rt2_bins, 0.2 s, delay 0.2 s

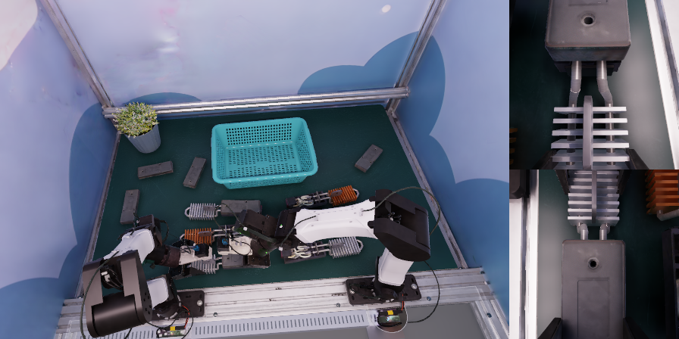R 107 83 65, 2 48 -88, 100 -2 1, 45. L 110 218 22, 0 -67 -75, -100 2 -1, 52. Camera -193 48 936, 57 -1 -82, -7 -100 -3

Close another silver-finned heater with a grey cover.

0 127 126 125 125 130 128 169 128 128 128 128 128 128 155
